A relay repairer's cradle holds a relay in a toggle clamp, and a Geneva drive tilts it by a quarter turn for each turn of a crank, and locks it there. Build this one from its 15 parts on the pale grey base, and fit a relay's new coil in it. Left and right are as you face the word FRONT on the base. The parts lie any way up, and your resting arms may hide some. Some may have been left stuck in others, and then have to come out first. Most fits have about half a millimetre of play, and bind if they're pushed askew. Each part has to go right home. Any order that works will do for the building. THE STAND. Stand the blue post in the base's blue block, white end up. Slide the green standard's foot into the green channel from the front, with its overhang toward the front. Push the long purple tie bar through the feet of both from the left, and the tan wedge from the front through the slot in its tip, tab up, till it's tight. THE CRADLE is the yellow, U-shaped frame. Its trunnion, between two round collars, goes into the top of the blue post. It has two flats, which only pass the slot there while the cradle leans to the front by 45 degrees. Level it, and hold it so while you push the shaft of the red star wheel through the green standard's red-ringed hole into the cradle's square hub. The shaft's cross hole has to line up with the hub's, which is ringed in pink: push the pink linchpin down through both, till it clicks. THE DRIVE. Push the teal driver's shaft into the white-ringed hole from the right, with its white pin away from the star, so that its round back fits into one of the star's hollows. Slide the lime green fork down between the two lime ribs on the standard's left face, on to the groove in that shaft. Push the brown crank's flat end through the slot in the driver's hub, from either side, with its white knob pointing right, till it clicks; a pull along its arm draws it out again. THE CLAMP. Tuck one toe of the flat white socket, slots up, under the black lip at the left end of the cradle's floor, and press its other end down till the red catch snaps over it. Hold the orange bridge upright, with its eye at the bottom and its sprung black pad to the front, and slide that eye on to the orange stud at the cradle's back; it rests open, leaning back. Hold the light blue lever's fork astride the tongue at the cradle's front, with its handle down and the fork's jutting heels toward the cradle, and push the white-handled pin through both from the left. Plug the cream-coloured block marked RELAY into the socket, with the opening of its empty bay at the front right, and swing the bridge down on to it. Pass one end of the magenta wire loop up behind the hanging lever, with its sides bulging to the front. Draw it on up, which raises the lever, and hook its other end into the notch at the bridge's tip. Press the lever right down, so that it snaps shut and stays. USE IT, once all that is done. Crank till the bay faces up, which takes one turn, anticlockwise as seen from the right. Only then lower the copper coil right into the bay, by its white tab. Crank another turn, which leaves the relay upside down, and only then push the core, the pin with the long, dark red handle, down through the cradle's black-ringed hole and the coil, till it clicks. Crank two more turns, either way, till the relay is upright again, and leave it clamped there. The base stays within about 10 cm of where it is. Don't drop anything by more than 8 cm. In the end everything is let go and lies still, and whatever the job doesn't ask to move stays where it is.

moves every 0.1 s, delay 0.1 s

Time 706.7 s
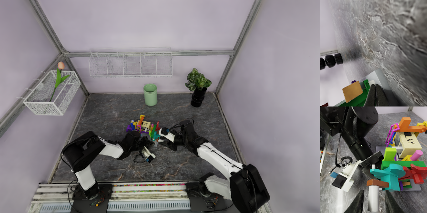C551 R500687337415549520523499597034 L491716344573559536448581473000

R508499496 L480477488
R515496494497500499500 L482471491
R522490491497500499500 L486464496503502495500
R527485489 L494448504508502491500
